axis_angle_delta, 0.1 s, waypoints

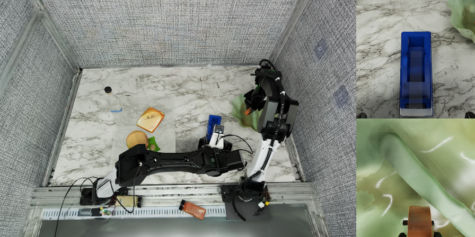R 395 -387 64, 0 5 -100, -82 -56 -2, 23. L 194 -174 137, 81 -15 -56, -19 -98 -1, 83. Camera -167 -19 965, 50 0 -87, -2 -100 -1

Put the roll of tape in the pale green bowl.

right position: -0.2 0.1 -1.6; rotation: 0.38 0.81 -0.44 2.1; gripper: 3.4
left position: -0.1 0.0 0.2; rotation: -0.64 -0.25 -0.72 1.2; gripper: 8.4
